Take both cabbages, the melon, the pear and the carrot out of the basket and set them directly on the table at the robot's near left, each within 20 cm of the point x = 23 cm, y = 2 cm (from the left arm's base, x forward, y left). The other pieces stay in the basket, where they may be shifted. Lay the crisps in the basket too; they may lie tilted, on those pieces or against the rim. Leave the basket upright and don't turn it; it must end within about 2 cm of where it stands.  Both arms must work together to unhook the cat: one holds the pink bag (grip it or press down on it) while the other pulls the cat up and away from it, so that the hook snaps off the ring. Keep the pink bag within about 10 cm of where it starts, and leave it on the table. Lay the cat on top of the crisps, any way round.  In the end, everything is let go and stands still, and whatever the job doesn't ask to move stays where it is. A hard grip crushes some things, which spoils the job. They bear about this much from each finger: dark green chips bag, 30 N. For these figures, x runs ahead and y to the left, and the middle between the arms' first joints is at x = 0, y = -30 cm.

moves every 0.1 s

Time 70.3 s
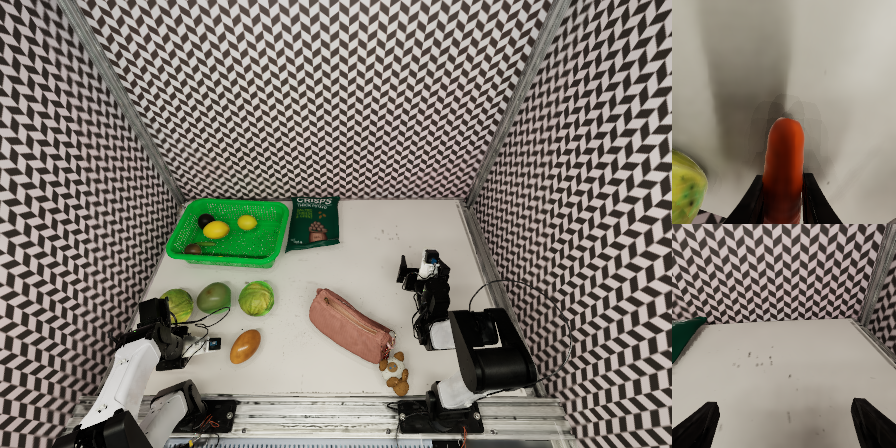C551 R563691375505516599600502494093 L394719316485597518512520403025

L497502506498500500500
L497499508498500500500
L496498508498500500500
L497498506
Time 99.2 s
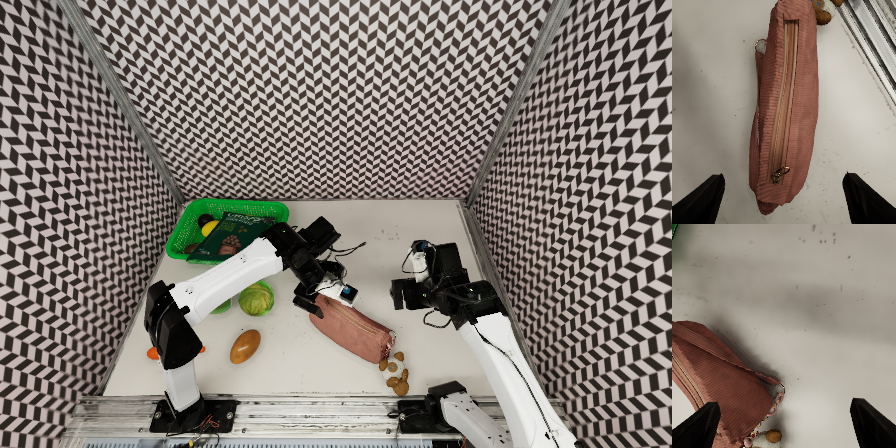C551 R547671338481584551598511517092 L498680336537592490448511415088

L513503496496505498500
L511502495496504499500
L508502494496503499500
L507501494496503499500
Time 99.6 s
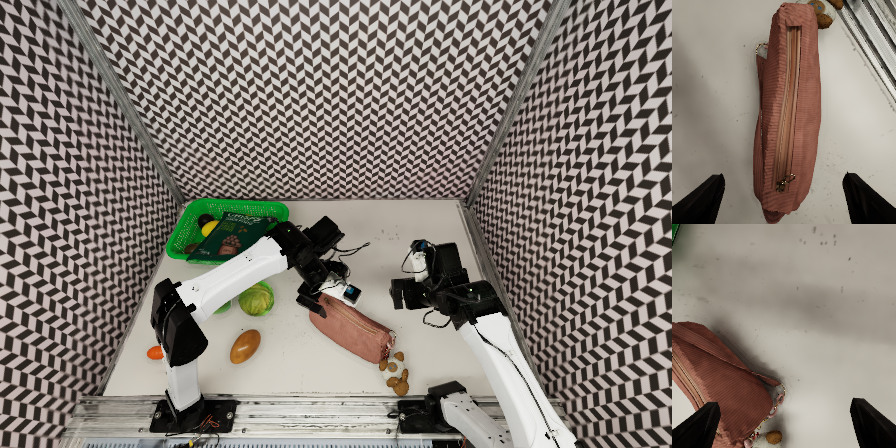C551 R547671339481584551598511518092 L500680337537592488447511416088

L505501494496502499500
L505501495496502499500
L505501495496502499500
L504501496497502499500
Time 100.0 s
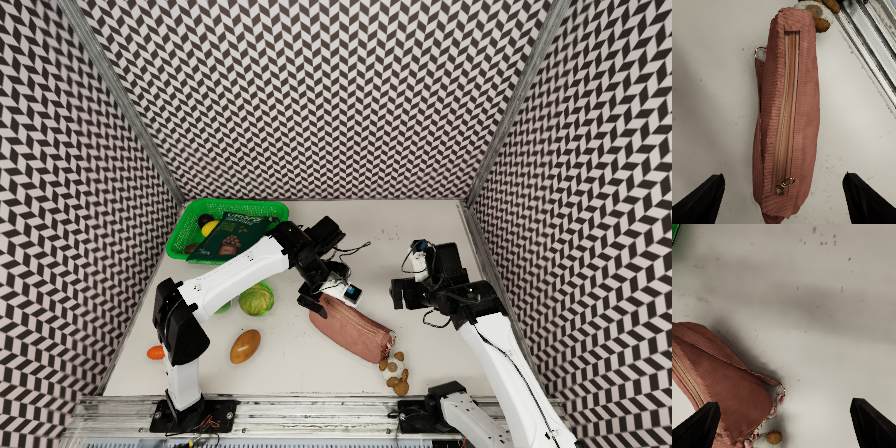C551 R547671339481584551598511518092 L501680336537592486446510417088

L503501496
L501500498
hold
hold
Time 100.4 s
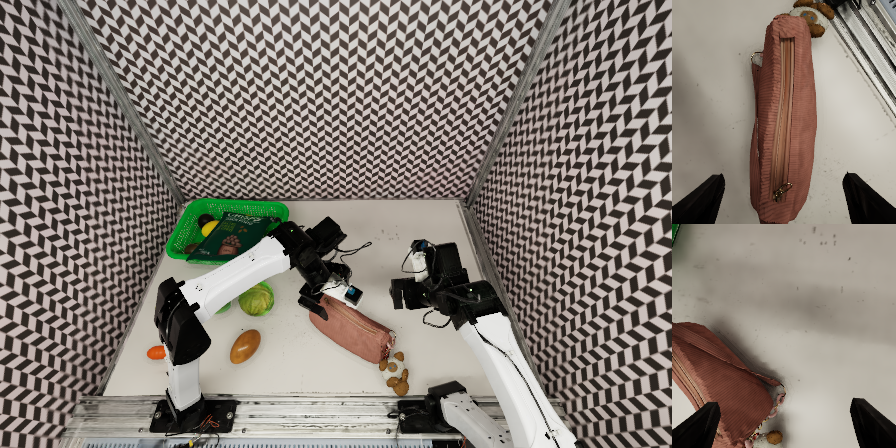C551 R547671339481584551598512517092 L501680335538591484445509417088

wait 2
L503513499499500502500
L506525498497500504500
L506525498497500504500
L506529498497500504500
